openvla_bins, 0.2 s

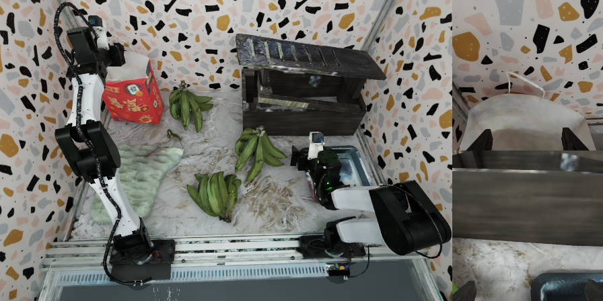R 296 -11 905, -4 -61 79, 100 -6 0, 93. L -390 -354 851, 0 -62 78, 100 0 -1, 58. Camera 851, 0 -56 -83

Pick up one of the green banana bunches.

105 142 108 122 121 125 255 151 163 113 119 137 165 159
